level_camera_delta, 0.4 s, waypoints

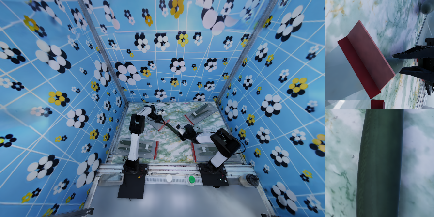R 122 898 428, -53 70 47, 66 0 75, 24. L -20 837 525, 81 50 -29, 40 -85 -35, 1. Camera 915, -3 76 65, 100 4 0

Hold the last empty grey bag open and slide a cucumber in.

R445465552525500528496 L499494499491500490499
